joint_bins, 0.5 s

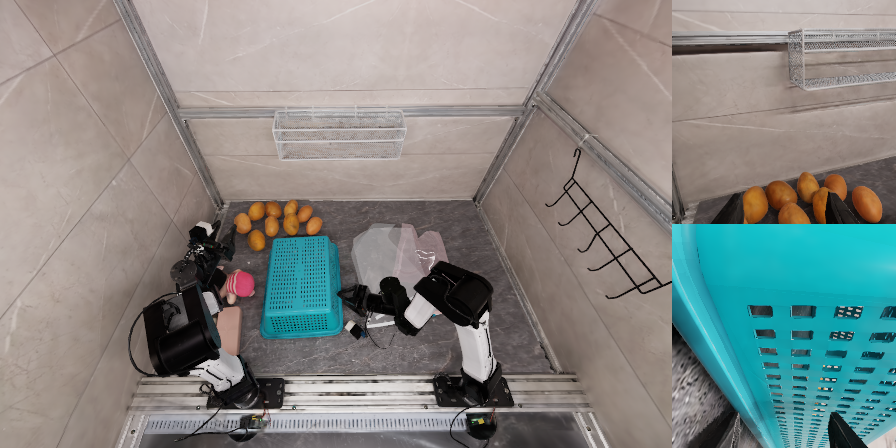R joints 42 120 30 70 -27 -102, 266 36 37, 31 90 -31, 5 31 95, 50. L joints 29 90 28 78 45 -7, 388 386 262, 94 -28 20, -27 -96 -7, 45. Camera -128 60 879, 65 0 -76, -1 -100 -1

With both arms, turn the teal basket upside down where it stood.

116 49 113 85 112 141 139 128 128 128 128 128 128 127
